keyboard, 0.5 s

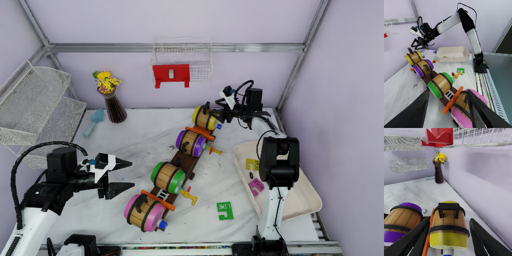R 102 667 671, -86 25 44, 46 1 89, 68. L -197 597 305, 93 26 27, 27 4 -96, 68. Camera 884, 0 77 64, 100 0 0

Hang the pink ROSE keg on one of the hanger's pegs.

L> a6 f30 s22 e4
